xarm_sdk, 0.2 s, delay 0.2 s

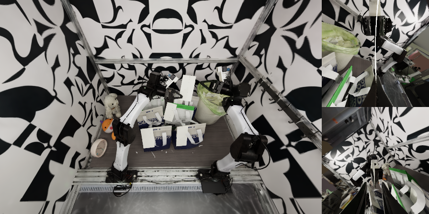R 387 -189 482, 29 95 11, 79 -17 -59, 31. L 354 -68 405, -28 -95 -10, -80 17 58, 0. Camera -118 61 893, 63 -2 -78, -1 -100 1
right.set_servo_cartesian([387.4, -188.8, 481.5, -78.9, -53.4, -25.9])
right.set_gripper_position(282)
left.set_servo_cartesian([354.4, -67.6, 405.1, 99.7, -53.9, -24.3])
left.set_gripper_position(2)

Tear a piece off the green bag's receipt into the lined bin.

right.set_servo_cartesian([393.4, -166.3, 484.3, -78.9, -53.5, -26.0])
right.set_gripper_position(287)
left.set_gripper_position(0)
